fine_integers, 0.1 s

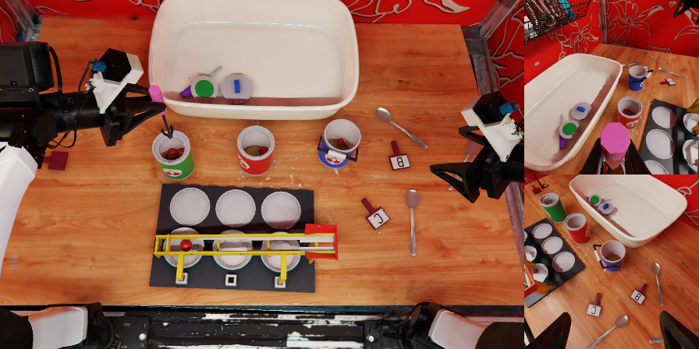R 278 -302 262, 49 59 -64, 76 -64 -2, 81. L 348 174 273, 40 -84 -38, -91 -41 -4, 16. Camera -12 18 860, 38 -3 -93, 1 -100 3
27842,-30242,26235,-23182,-10680,-10730,8115,34775,17422,27267,18466,-12322,12756,1637

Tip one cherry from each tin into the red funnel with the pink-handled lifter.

27845,-30244,26237,-23174,-10678,-10741,8235,34325,17527,25479,18238,-12242,12412,0
